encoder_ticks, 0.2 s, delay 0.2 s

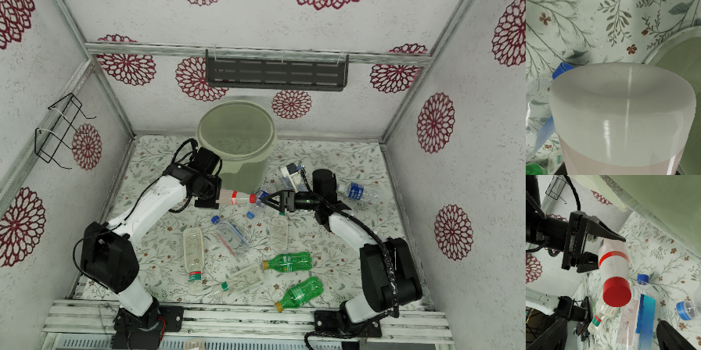R joints 16 94 52 12 -63 30, 328 -52 192, 13 97 -23, 54 -26 -80, 71. L joints -26 100 85 -56 4 -112, 352 123 149, 28 -21 -94, 95 -5 29, 53. Camera -92 -26 956, 56 0 -83, 2 -100 2
2232,3114,2634,2184,1332,2386,71,1756,3185,3015,1415,2097,777,53

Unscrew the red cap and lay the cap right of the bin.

2244,3124,2640,2190,1342,2383,70,1756,3185,3011,1418,2097,778,36
